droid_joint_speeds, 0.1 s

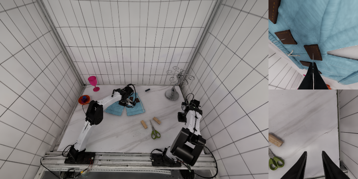R joints -32 80 60 -52 -4 -24, 261 -454 113, 29 -10 -95, -13 -99 6, 38. L joints -36 141 124 -59 -19 71, 464 35 42, 37 12 -92, -90 28 -33, 0. Camera -124 -89 880, 67 2 -74, 2 -100 -1

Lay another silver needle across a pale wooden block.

[0.00, 0.00, 0.00, 0.00, 0.00, 0.00, 0.58, 0.05, -0.10, 0.05, -0.14, 0.03, 0.05, 1.00]
